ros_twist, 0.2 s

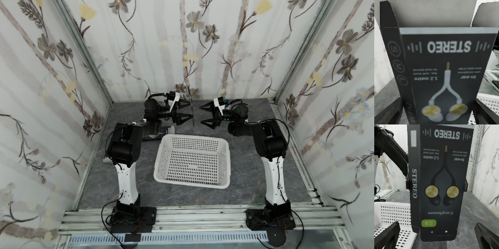R 435 -9 207, -5 99 10, 100 6 -2, 95. L 431 56 247, 8 -99 7, -99 -8 6, 89. Camera -155 44 883, 61 3 -79, 2 -100 -2

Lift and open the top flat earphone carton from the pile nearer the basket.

right_twist: {linear: {x: 0.001, y: 0.003, z: -0.004}, angular: {x: 0.01, y: -0.01, z: 0.00}}
right_gripper: {position: 0.095}
left_twist: {linear: {x: -0.005, y: 0.002, z: -0.015}, angular: {x: 0.01, y: 0.04, z: -0.08}}
left_gripper: {position: 0.087}
